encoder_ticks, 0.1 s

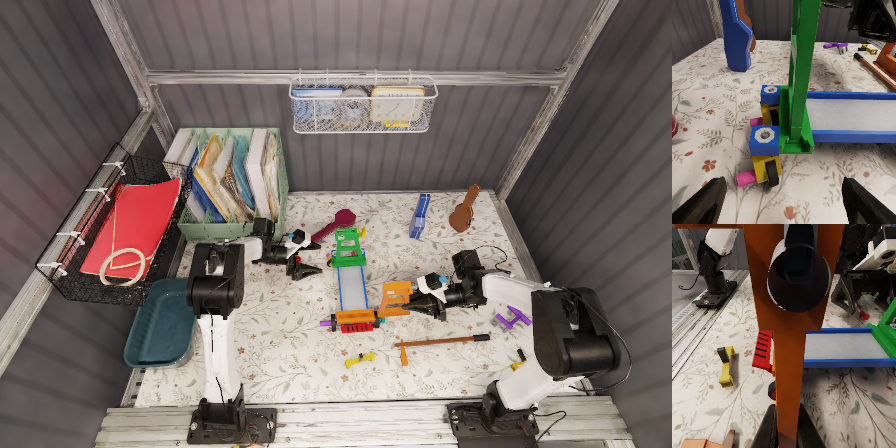R joints 4 94 44 -30 -74 -79, 248 -124 117, -4 96 -27, 100 4 0, 10. L joints -3 128 80 -23 73 71, 423 114 69, 4 -97 -26, -100 -5 1, 79. Camera -107 67 894, 63 -1 -78, -2 -100 0
2088,3114,2551,1704,1207,1147,10,2010,3509,2960,1787,2883,2853,79

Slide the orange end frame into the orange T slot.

2088,3114,2551,1704,1207,1147,0,1993,3505,2940,1904,2864,2758,80
